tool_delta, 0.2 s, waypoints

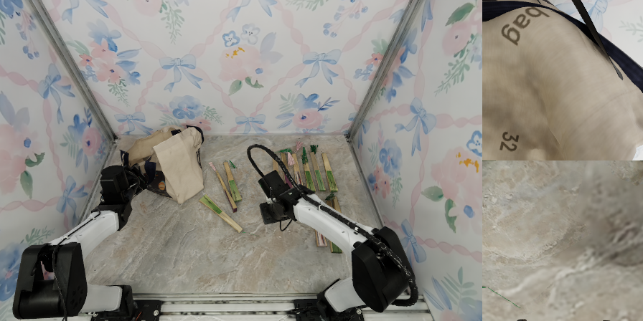R 106 793 403, -11 94 33, 96 2 26, 44. L -374 710 544, -11 33 94, -47 -85 24, 7. Camera 889, 0 78 63, 100 0 0

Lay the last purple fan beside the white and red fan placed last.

R529469503499501497499 L500500500500500500493
